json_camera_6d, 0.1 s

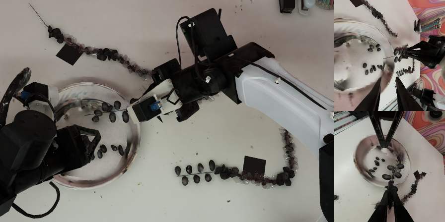R -45 -13 806, -77 30 55, -43 -90 -11, 10. L -136 47 762, 49 -25 84, 79 -27 -54, 27. Camera 853, 7 -35 -94
{"right": {"position": [-0.045, -0.013, 0.806], "rotation": [-0.464, 0.323, -0.825, -0.429, -0.897, -0.109], "gripper": 0.010}, "left": {"position": [-0.136, 0.047, 0.762], "rotation": [-0.366, -0.929, -0.065, 0.793, -0.274, -0.544], "gripper": 0.027}}

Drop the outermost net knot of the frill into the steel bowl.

{"right": {"position": [-0.045, -0.014, 0.806], "rotation": [-0.464, 0.323, -0.825, -0.428, -0.897, -0.110], "gripper": 0.000}, "left": {"position": [-0.145, 0.027, 0.744], "rotation": [-0.184, -0.982, -0.037, 0.840, -0.138, -0.525], "gripper": 0.028}}
